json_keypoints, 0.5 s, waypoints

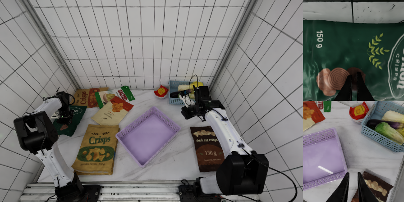R 376 -257 195, 49 24 -83, 43 -90 -1, 21. L 382 504 64, -2 34 -94, 100 3 -1, 6. Camera -54 -65 801, 65 0 -76, 0 -100 0
{"right": {"points": [316.8, -285.6, 295.2, 367.2, -237.9, 195.2, 384.9, -275.2, 194.8]}, "left": {"points": [384.8, 463.6, 176.4, 394.9, 504.5, 63.3, 369.1, 503.8, 63.7]}}

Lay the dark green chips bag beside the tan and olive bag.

{"right": {"points": [316.5, -285.8, 295.0, 367.2, -237.9, 195.2, 384.8, -275.1, 194.8]}, "left": {"points": [246.4, 431.4, 173.4, 257.1, 469.8, 59.6, 233.8, 469.8, 59.8]}}
